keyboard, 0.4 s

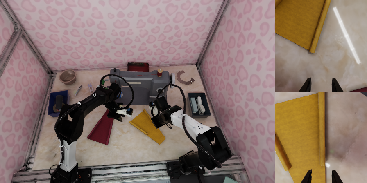R 114 935 403, -21 95 22, 85 7 52, 29. L -98 931 427, 40 89 -21, -33 -7 -94, 30. Camera 998, 0 83 56, 100 0 0

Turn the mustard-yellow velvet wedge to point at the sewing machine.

L> d10 f7 i1 e6 l3
